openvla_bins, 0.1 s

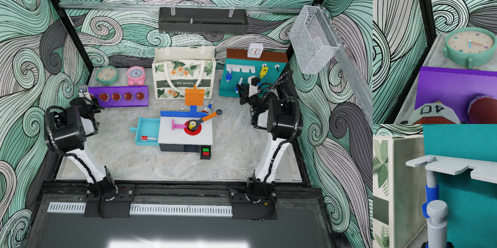R 267 -191 1024, -50 -74 44, 86 -41 29, 15. L -483 -125 1021, -29 -62 73, 96 -15 25, 44. Camera 931, 1 -51 -86

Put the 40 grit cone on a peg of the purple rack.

128 124 131 126 128 132 0 127 128 136 128 128 126 0
